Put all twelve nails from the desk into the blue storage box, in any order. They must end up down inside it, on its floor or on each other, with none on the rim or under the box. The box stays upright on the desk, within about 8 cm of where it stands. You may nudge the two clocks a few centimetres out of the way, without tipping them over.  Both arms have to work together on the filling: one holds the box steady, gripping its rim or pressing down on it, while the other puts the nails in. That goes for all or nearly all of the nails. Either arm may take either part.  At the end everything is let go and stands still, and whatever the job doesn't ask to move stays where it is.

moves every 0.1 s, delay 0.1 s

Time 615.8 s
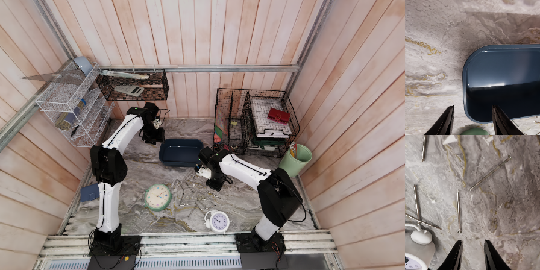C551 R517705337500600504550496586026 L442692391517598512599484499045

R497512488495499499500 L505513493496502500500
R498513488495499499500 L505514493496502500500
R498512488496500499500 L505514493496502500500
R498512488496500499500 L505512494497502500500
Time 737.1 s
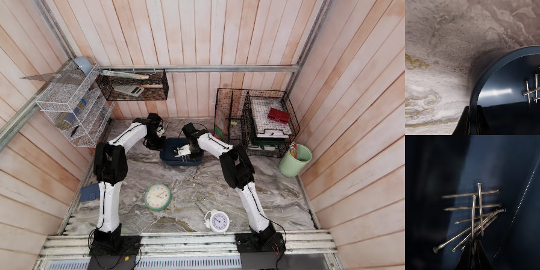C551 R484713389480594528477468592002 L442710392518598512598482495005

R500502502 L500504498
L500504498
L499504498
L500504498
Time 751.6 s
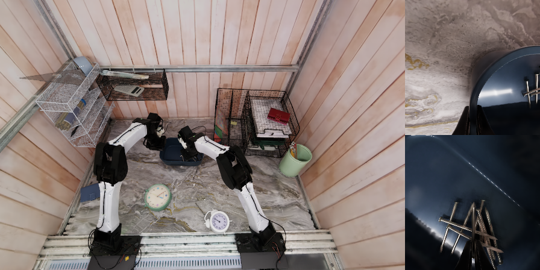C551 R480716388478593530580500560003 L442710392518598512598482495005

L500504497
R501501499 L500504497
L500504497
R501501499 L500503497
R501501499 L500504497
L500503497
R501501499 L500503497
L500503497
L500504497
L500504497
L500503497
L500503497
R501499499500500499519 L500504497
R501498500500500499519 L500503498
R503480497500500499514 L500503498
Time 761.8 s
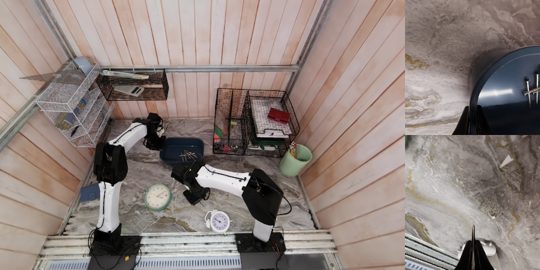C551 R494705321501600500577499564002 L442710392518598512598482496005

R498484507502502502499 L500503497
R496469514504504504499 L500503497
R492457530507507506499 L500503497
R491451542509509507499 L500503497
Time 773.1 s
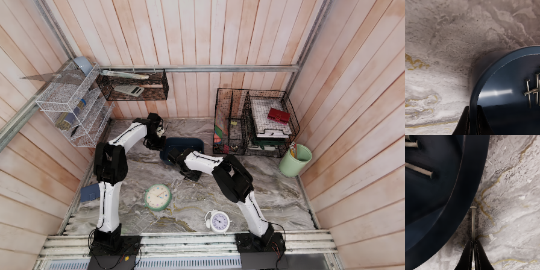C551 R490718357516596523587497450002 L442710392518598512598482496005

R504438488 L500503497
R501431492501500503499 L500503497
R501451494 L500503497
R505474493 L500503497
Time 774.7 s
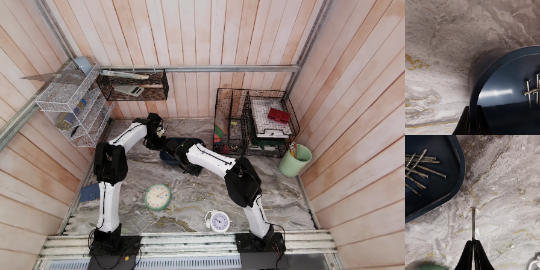C551 R491698353515596523586498450002 L442710392518598512598482496005

L500503497
L500503497
L500503497
L500503497
L500503497
L500503497
R494498514501494502499 L500503497
R489496528501487505499 L500503497
R488495528501488505499 L500503497
R484497538502485506499 L500503497
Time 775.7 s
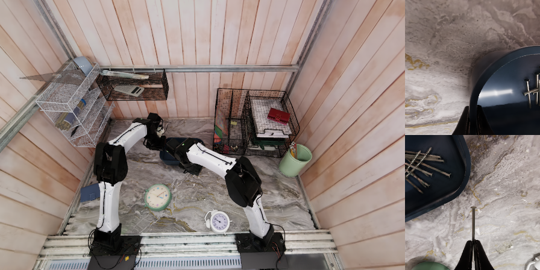C551 R490696355512596524589500455002 L442710392518598512598482496005

R482503541501482505499 L500503497
R482509536501483504499 L500503497
R481510539502481505499 L500503497
R480508541503479506499 L500503497
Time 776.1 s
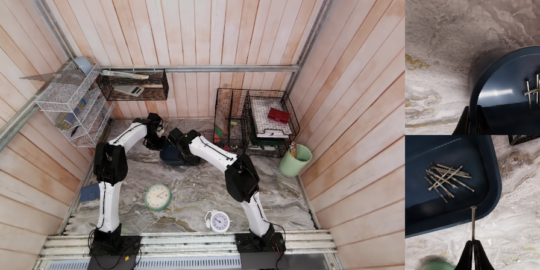C551 R487694365503596526594506467002 L442710392518598512598482496005

R480507538503481506499 L500503497
R480515540504480507499 L500503497
R479524539505478507499 L500503497
R480524534504481506499 L500503497
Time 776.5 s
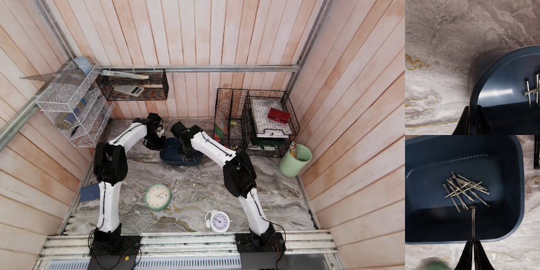C551 R483695375493596528598512483002 L442710392518598512598482496005

R481532532506481506499 L500503497
R481534528507481507499 L500503497
R482534525508483507499 L500503497
R485536521506488505499 L500503497
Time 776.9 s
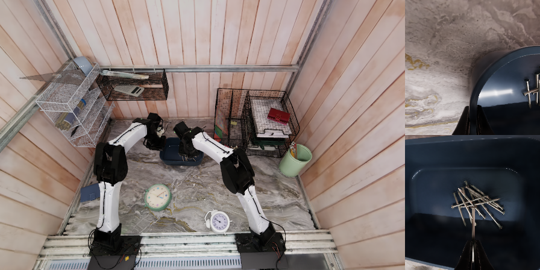C551 R480703381484594529599517500002 L442710392518598512598482496005

R487533519504492504499 L500503497
R489530517503495503499 L500503497
R492528514502497503499 L500503497
R494526512502498502499 L500503497
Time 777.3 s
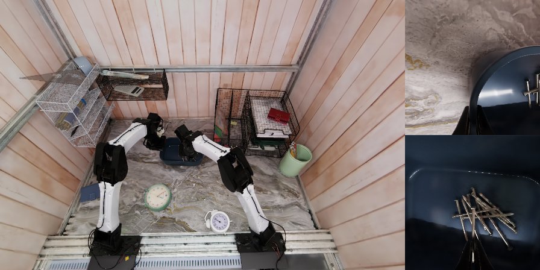C551 R478709384480593530598519508002 L442710392518598512598482496005

R495524511 L500503497
R495524511 L500503497
R496524511 L500503497
R496525510 L500503497
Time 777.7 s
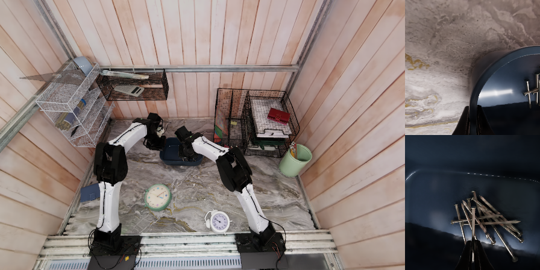C551 R477712385479593531598520508002 L442710392518598512598482496005

R497523509 L500503497
R498521508 L500503497
R498518507 L500503497
R498516507 L500503497
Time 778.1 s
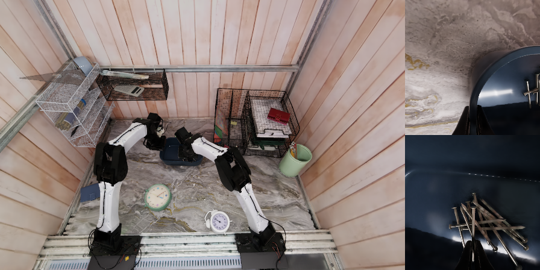C551 R477715385478593531598520509002 L442710392518598512598482496005

R499516507 L500503497
R499516507 L500503497
R499514506 L500503497
R500511503 L500503497
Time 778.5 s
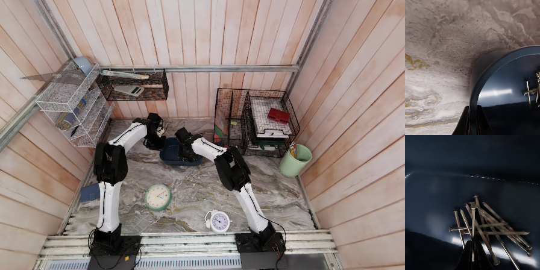C551 R476716387477592532597521510002 L442710392518598512598482496005

R502511501 L500504497
R503510498 L500504497
R503510497497500498499 L500503497
R504509497497500498499 L500504497
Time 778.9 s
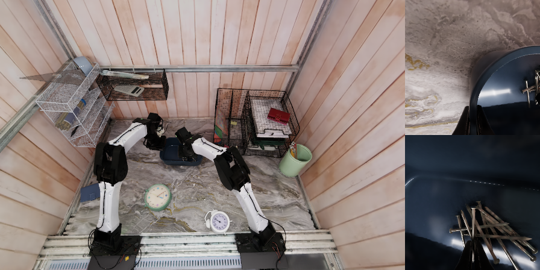C551 R475716388475591533597523511002 L442710392518598512598483496005

R504509496497500498499 L500504497
R504509495497500497499 L500503496
R504509495497500497499 L500504496
R504509495497500497499 L500503496
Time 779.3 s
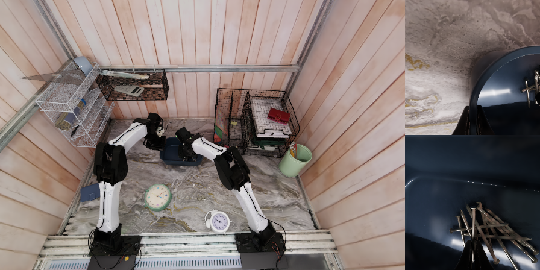C551 R475716388475591533597523511002 L442710392518598512598483496005

R505509495497500497499 L500504496
R505509495497501497499 L500504496
R505509495497501497499 L500504496
R505508495497501497519 L500503497
R505507495497501497519 L500504496
R507493492497501497514 L500503496
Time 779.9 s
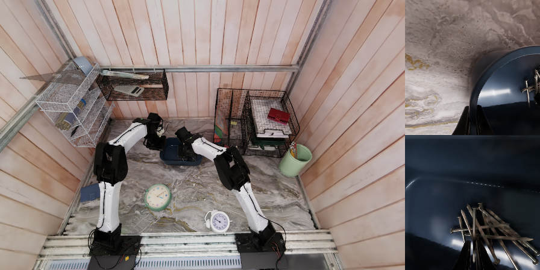C551 R475717388475591532597523511013 L442710392518598512598483496005

R508472491498501498500 L499504496
R509464490 L500504497
R510450489 L500503496498500501530
R510436490 L500503496498500501530
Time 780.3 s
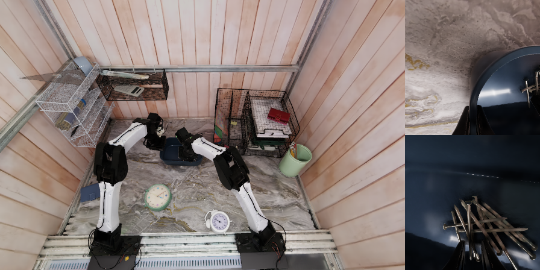C551 R476718386478593528597520510019 L442710392518598512598483496010

R508422491504501502500 L500501496498500500521
R504427497506501504500 L501492496
R502437499507501504500 L502486499
R507442492506501503500 L501486499
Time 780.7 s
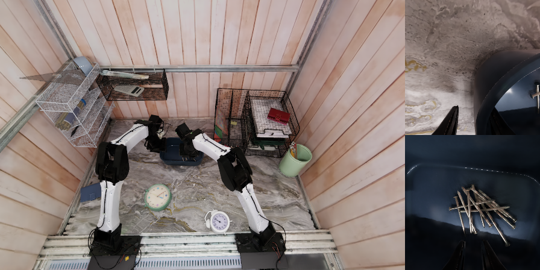C551 R479707383479594526598519510019 L442714392516598510599484497035

R513441484504501502500 L501486499
R517432479505501503500 L501486501
R515437482506501503500 L501486502
R519445477505501503500 L500479502
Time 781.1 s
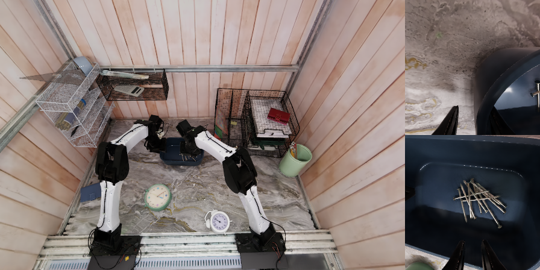C551 R481698380479594527598519510019 L441714391516598509599484497035

R523456471504501502500 L499474501
R528461464503501501500 L497472500
R521461474505501502500 L497480498
R519460477506501503500 L492477493
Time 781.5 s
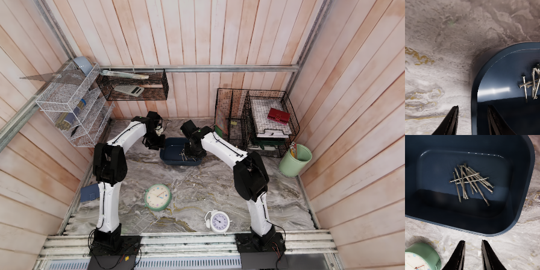C551 R488692371480595525598519510019 L441706392517598512599483497035

R520464476506501503500 L488472489
R524468471505501502500 L486464487
R517469481506501503500 L482461484
R509470491507501503500 L480465480
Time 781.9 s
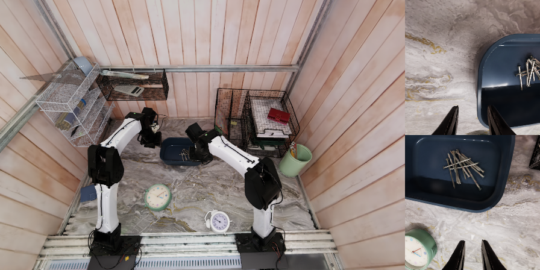C551 R494688363480595525598519510019 L437697389516598512599484498035

R504475498506501503500 L481474479
R503479498505501502500 L484484481497502500500
R503480498505501502500 L487495481496503500500
R503480498505501502500 L489502483495503500500
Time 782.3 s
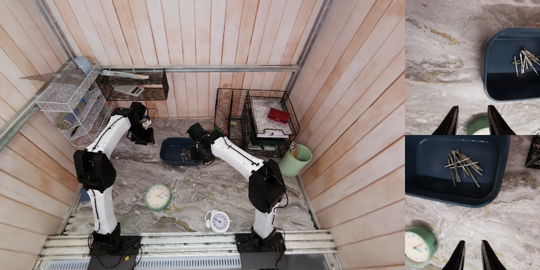C551 R495686362479594526598519510019 L431685385516598515599484499035

R503481498505501502500 L490503484496503500500
R503484499504501502500 L492502488497502500500
R502492499 L494501489
L495501491
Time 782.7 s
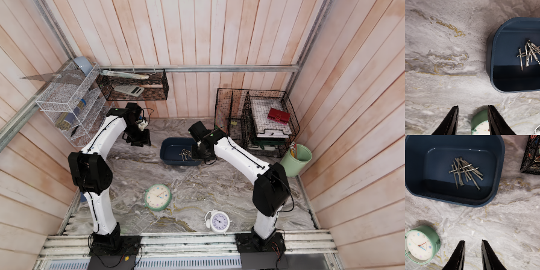C551 R496681362477592531597521510019 L427684381516598513599484499035

R500504499 L495503491
R500504500 L494503492
R500503500 L495504492
R500502500 L498504494
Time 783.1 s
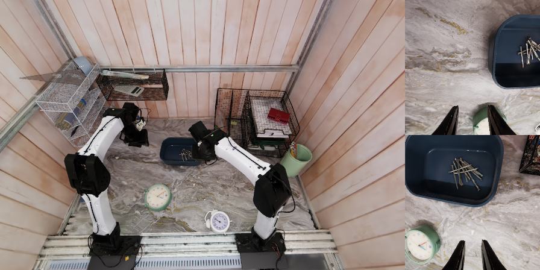C551 R496681362477592531597521510019 L425682380516598513599484499035

R499502500 L500505495498502499500
L501506497498502499500
L501506497
L501506497
L501507497
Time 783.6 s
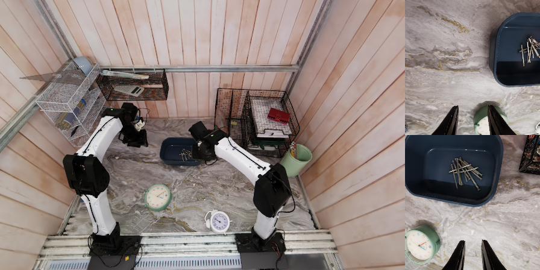C551 R496681362477592531597521510019 L425682379516598513599484498035

L501506498
L500504499
hold
hold
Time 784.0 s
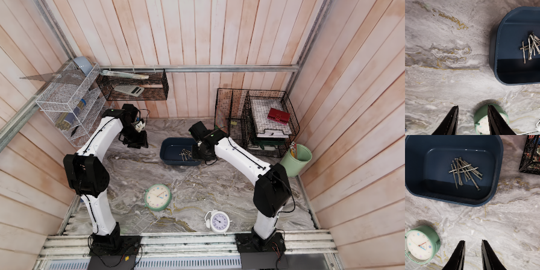C551 R496681362477592531597521510019 L425683378517598511599484497035

hold
hold
hold
hold
hold
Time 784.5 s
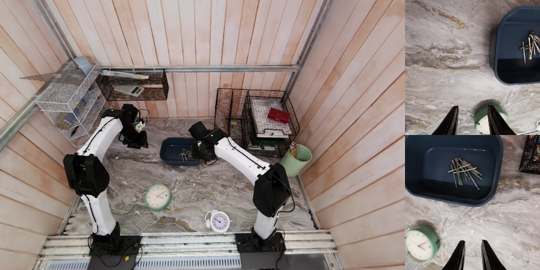C551 R496681362478592531597520510019 L425683378517598511599483497035

hold
hold
hold
hold
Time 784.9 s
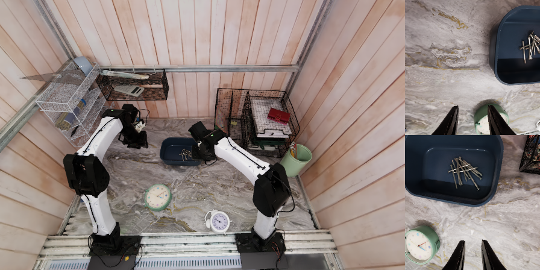C551 R496681362478592531597520510019 L425683378517598511599483497035

hold
hold
hold
hold
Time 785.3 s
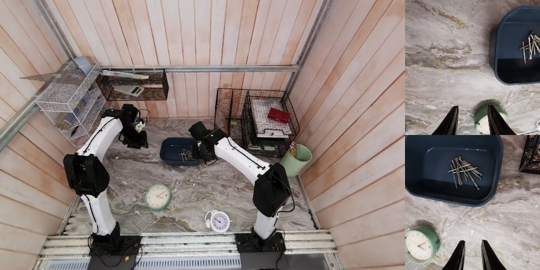C551 R496681362478592531597520510019 L425683378517598511599483497035

hold
hold
hold
hold
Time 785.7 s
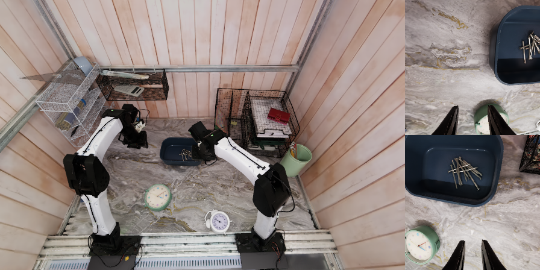C551 R496681362478592531597520510019 L425683378517598511599483497035

done
